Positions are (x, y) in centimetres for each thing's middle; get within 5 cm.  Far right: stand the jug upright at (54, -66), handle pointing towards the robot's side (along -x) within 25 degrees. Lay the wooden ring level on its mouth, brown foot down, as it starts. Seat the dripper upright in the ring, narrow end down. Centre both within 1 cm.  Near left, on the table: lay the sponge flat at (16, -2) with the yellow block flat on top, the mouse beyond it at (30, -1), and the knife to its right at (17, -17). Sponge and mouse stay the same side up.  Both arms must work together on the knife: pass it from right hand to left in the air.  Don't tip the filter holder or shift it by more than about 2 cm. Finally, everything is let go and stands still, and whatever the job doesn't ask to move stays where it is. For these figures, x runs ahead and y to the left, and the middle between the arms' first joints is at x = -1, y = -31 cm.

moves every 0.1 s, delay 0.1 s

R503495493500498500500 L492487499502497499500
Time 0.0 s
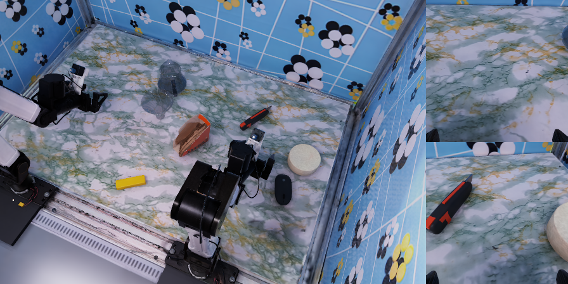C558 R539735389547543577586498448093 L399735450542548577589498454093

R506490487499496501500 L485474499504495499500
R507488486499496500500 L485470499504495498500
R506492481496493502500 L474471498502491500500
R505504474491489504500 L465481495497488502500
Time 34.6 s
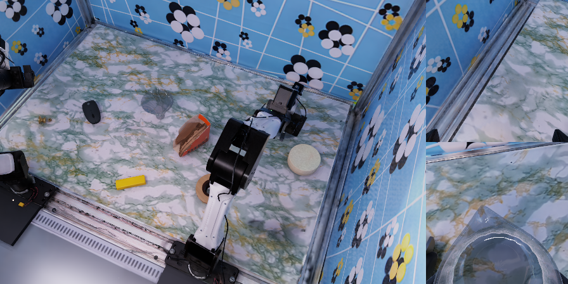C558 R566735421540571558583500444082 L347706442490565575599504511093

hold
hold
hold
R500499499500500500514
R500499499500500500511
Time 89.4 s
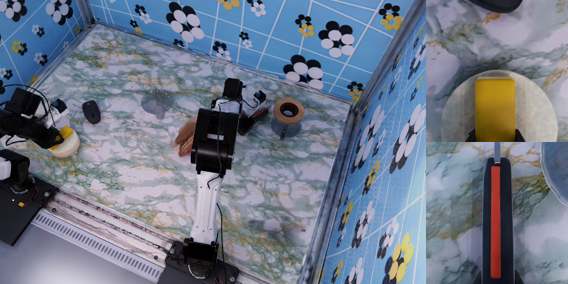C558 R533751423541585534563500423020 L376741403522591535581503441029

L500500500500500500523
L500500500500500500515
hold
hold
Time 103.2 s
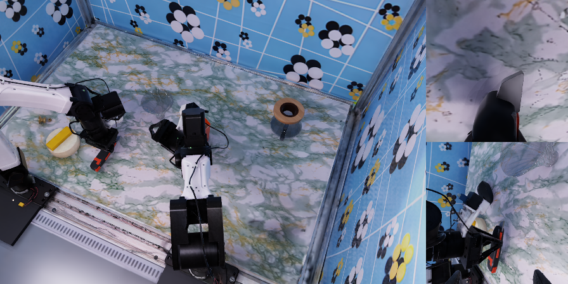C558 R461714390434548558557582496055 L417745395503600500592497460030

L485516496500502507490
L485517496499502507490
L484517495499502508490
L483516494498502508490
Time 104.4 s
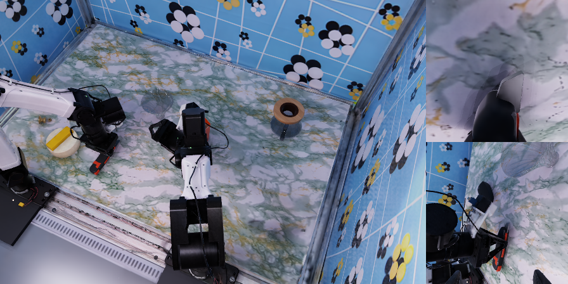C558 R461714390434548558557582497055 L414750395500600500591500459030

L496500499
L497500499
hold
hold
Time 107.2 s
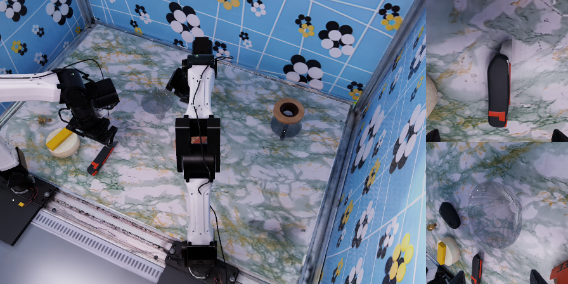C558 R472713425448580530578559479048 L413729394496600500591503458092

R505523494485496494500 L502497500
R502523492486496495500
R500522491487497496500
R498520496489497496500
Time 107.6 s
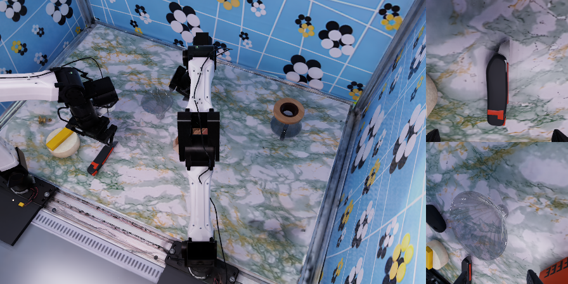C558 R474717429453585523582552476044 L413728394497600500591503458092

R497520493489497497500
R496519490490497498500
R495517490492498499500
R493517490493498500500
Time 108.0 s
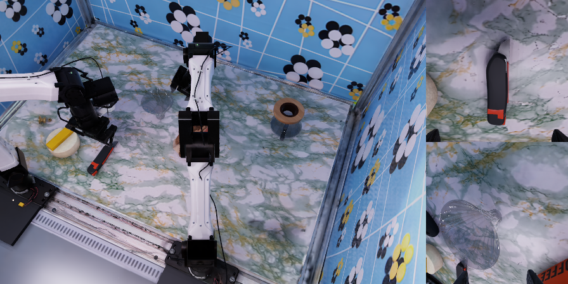C558 R475720431455587519584549474044 L413728394497600500591503458092

R492519492493498500500
R491520492493498500500
R490518494494498500500
R491518493494498500500
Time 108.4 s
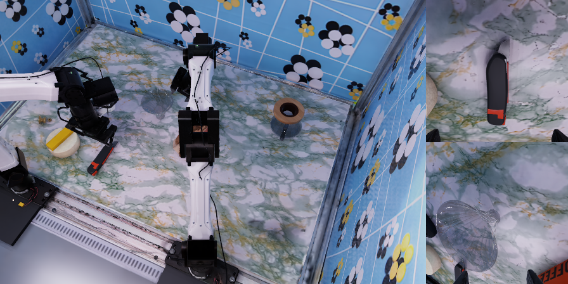C558 R474722431456588519584548474044 L413728394497600500591503458092

R492517492493498500500
R493516491493498500500
R493515491493498500500
R493515491493498500500
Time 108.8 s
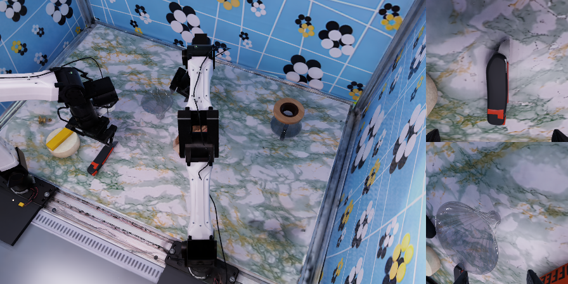C558 R474722431456588519584548475044 L413728394497600500591503458092

R493515491493498500500
R494513491493499500500
R497508493495499501500
R499502495
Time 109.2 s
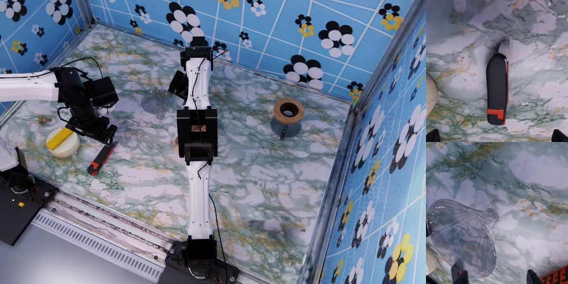C558 R472726430456588515584547474044 L413728394497600500591503458092

R500499498
R500498499
R500498500
R500498500
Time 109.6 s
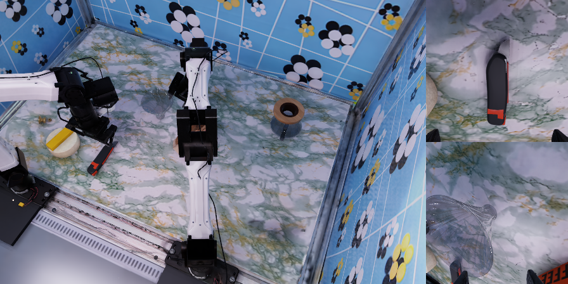C558 R472726429455589513584546473044 L413728394497600500591503458092

R500498500
R500498500
R499498500
R499498500
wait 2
R496504500
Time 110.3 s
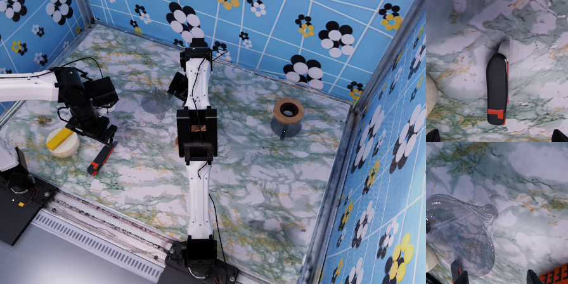C558 R472726429455588513584547473044 L413728394497600500591503458092

R491509500
R490512502
R488508505
R488505508504501500500
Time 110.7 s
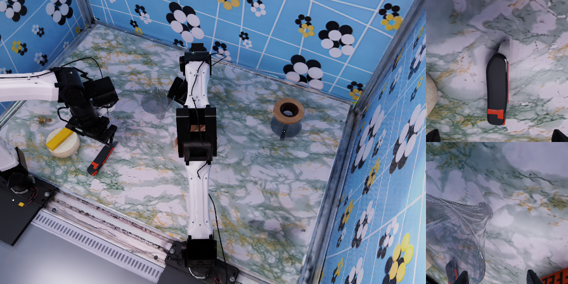C558 R471731427455589510584546473044 L413728394497600500591503458092

R489505508504502500500
R493501508503502500500
R494501507503502499500
R495501508503502499500
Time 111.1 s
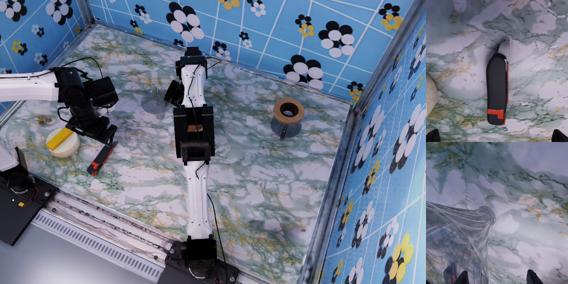C558 R468735428454588510584547474044 L413728394497600500591503458092

R494503507502502499500
R495503505
R496506504
R496509504
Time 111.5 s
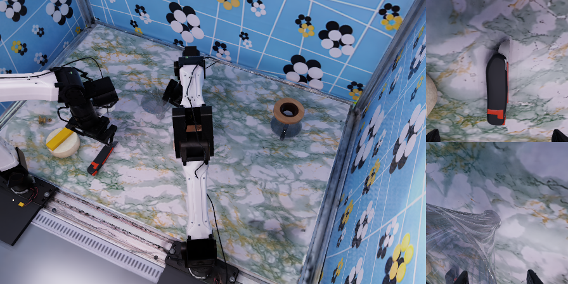C558 R466735429454588512584547475044 L413728394497600500591503458092

R496511504
R496510504
R497509504
R498508503
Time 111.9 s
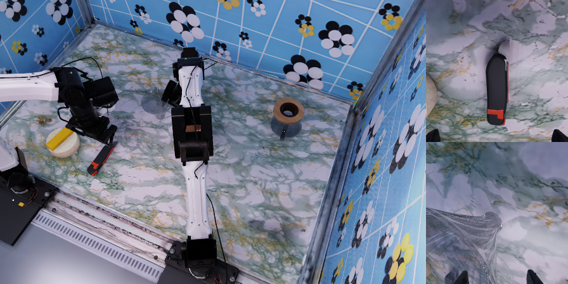C558 R465736429454588512584548475044 L413728394497600500591503458092

R499506503
R500506503
R499506503500502499495
R499506503500502499495
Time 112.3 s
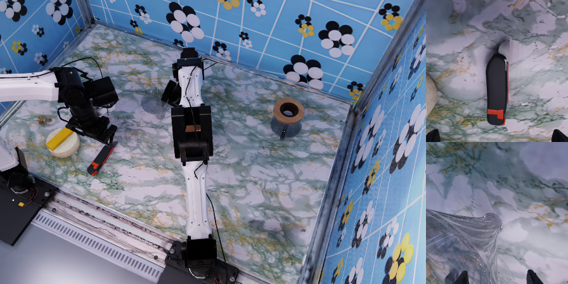C558 R465736429454588513584548475043 L413728394497600500591503458092

R500506502500502499490
R500505501500501499490
R501504501500501499490
R501502501500501499490
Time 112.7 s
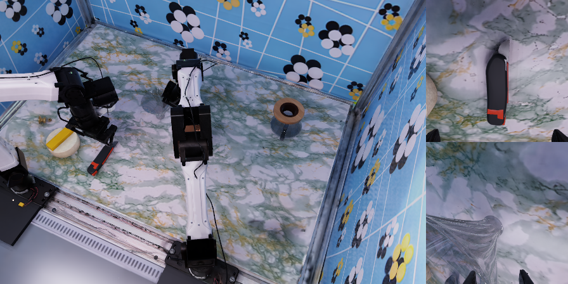C558 R465737430454588513584548474030 L413728394497600500591503458092

R501501500500500499490
R501501500499500499490
R500501499499500500490
R500501499499500500491
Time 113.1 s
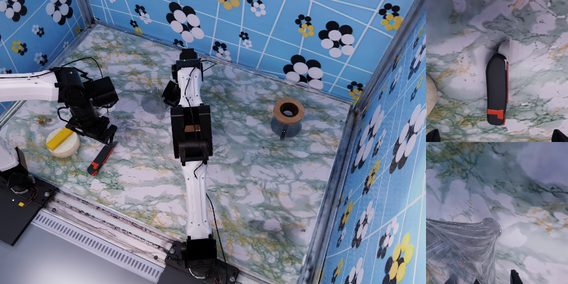C558 R465738430455588514584547473016 L413728394497600500591503458092

R500498500500500500493
R500498500500500500495
R500498500500500500495
R501498499500500500495
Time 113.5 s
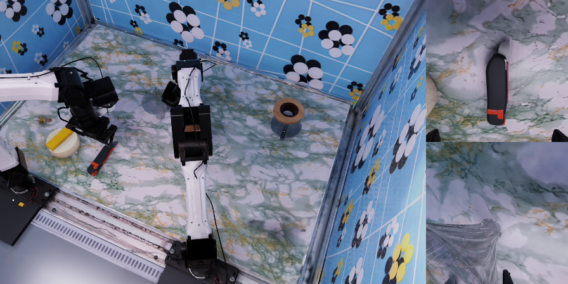C558 R465738430455588513584547473005 L413728394497600500591503458092

R501498499
R501498499
R501499499500500500505
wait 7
R501488499
R502476499
R510466501501503500500
R516459506504507501500
R528465507504513501500
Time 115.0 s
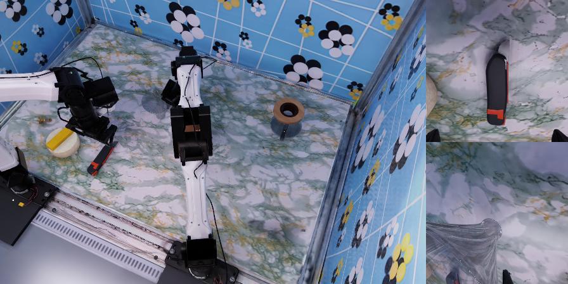C558 R466735429456589511584545471005 L413728394497600500591503458092

R539467507504517501500
R538465508505517502500
R538464508506518502500
R537465508506518502500
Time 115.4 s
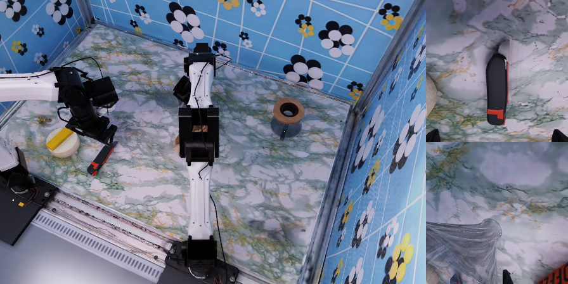C558 R477731429459590516579543457005 L413728394497600500591503458092

R532468507506517501500
R535467508506517501500
R538466508507518501500
R535466508507517501500
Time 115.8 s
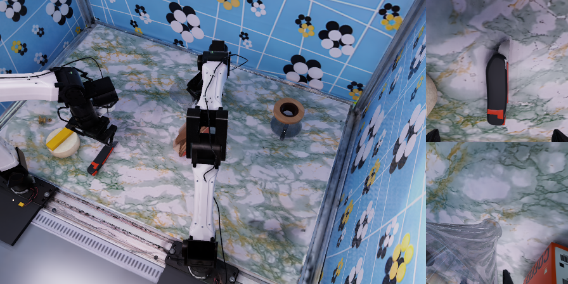C558 R489727429463590522571542444005 L413728394497600500591503458092

R538464507507518501500
R539463505508519500500
R535464505508517500500
R538463504508518500500
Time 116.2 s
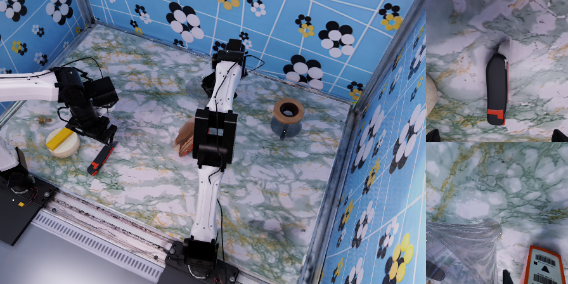C558 R501723429468591527560542432005 L413728394497600500591503458092

R540464503508519500500
R536467502508517500500
R538466500508518499500
R539465499508519499500
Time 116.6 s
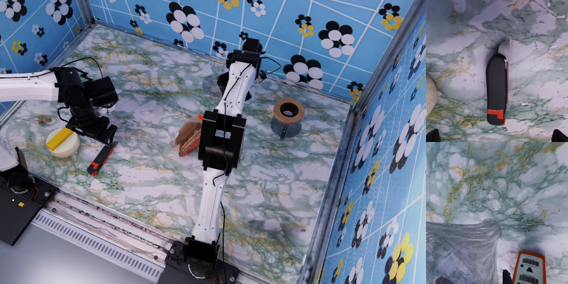C558 R513720427474591533547541422005 L413728394497600500591503458092

R536467499508517499500
R539469497508518499500
R541470495507519498500
R537470495508517498500
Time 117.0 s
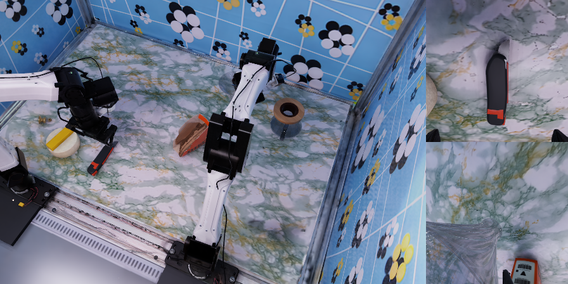C558 R524716424480591537532541415005 L413728394497600500591503458092

R538470494508518497500
R540470492508519497500
R538471494508517497500
R541471492509518497500
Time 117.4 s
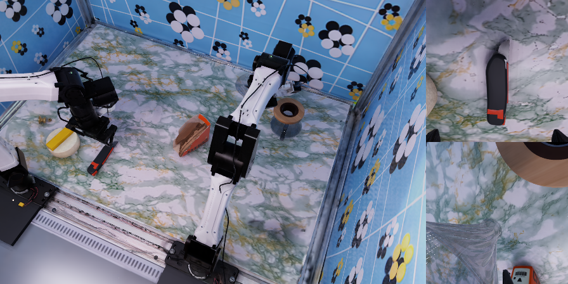C558 R535714420488591538516540410005 L413728394497600500591503458092

R542472491509519496500
R539472492509517496500
R537471494509516495500
R533471498509514495500
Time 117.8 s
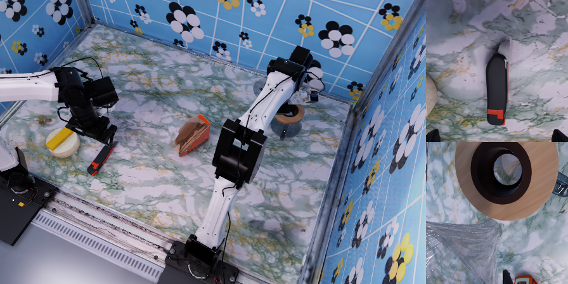C558 R547712413496592539498539408005 L413728394497600500591503458092

R530472499509512495500
R527471501510511495500
R525470502510509494500
R520470505510507494500
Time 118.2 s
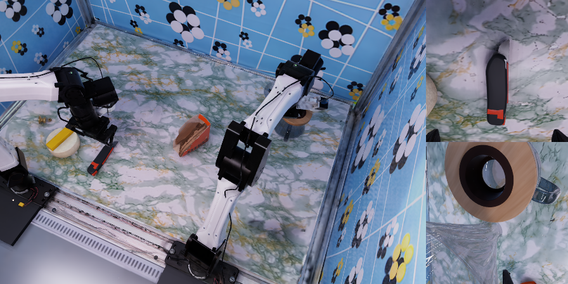C558 R552712411498592539490538408005 L413728394497600500591503458092

R518469506510506493500
R518469506510505493500
R520468506510506493500
R522468505510506493500
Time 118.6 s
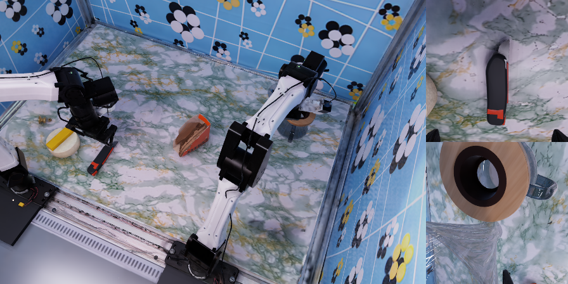C558 R554712410499592539486538409005 L413728394497600500591503458092

R522469504510507493500
R519471505509506493500
R516473506509504493500
R513473508509503493500
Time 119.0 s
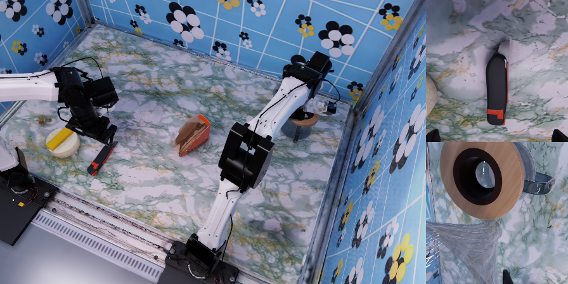C558 R557711409501592539482539410005 L413728394497600500591503458092

R512473508509502493500
R512473508509502493500
R513473508509502493500
R512473508509502493500
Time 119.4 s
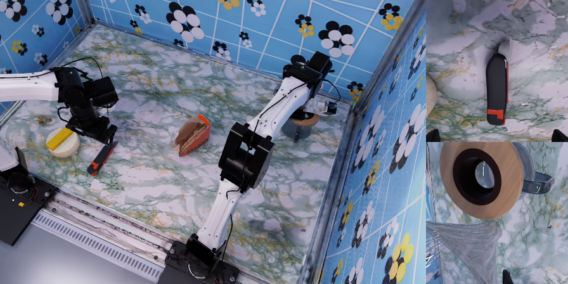C558 R557711409502592540482539410005 L413728394497600500591503458092

R510477507508502494500
R504484505505500496500
R500495504
R498503503
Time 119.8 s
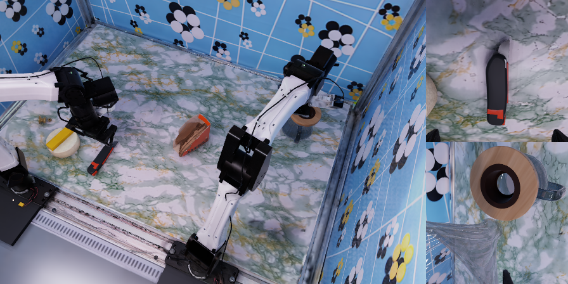C558 R561703410510588547483548414005 L413728394497600500591502458092

R497507501
R497507501
R498507501
R498507501
R499507500
R499506500
R499506500
R499506500
R507506499
R515505498
R514504498
